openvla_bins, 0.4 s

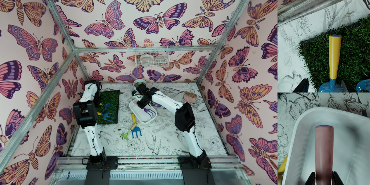R 14 105 940, -29 42 86, 65 -57 50, 20. L -354 126 919, -27 75 61, 28 -54 79, 43. Camera 905, -1 -63 -77

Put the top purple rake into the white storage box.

119 142 139 127 137 137 0 128 128 128 128 128 128 125
